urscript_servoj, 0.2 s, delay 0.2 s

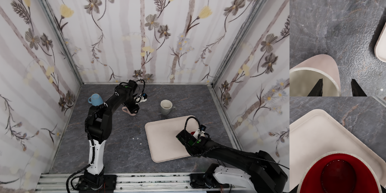R joints 42 67 27 -36 42 71, 216 -262 57, 57 -38 -73, -57 -82 -1, 84. L joints -21 121 103 -60 11 36, 417 114 92, 12 -23 -97, -86 -50 1, 46. Camera -130 70 900, 63 -3 -77, -2 -100 2
servoj([0.7294, 1.1675, 0.4741, -0.6313, 0.7320, 1.2401]) # right
rq_move(26) # right
servoj([-0.3640, 2.1130, 1.7972, -1.0452, 0.1898, 0.6342]) # left
rq_move(130) # left

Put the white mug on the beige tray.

servoj([0.7321, 1.1686, 0.4722, -0.6517, 0.7532, 1.2497]) # right
rq_move(139) # right
rq_move(129) # left
